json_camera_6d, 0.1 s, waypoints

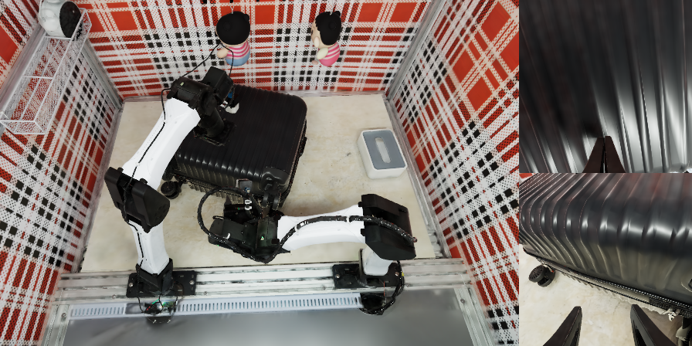R -65 78 839, -25 -52 82, 96 -3 27, 47. L -108 -91 851, 14 31 94, 89 38 -26, 0. Camera 930, -1 -50 -86
{"right": {"position": [-0.065, 0.078, 0.839], "rotation": [0.112, -0.855, -0.506, 0.963, -0.034, 0.269], "gripper": 0.047}, "left": {"position": [-0.108, -0.091, 0.851], "rotation": [0.435, -0.872, 0.226, 0.890, 0.378, -0.256], "gripper": 0.000}}

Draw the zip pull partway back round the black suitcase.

{"right": {"position": [-0.065, 0.107, 0.869], "rotation": [0.043, -0.720, -0.692, 0.957, -0.169, 0.235], "gripper": 0.039}, "left": {"position": [-0.112, -0.093, 0.852], "rotation": [0.424, -0.886, 0.186, 0.896, 0.381, -0.227], "gripper": 0.000}}
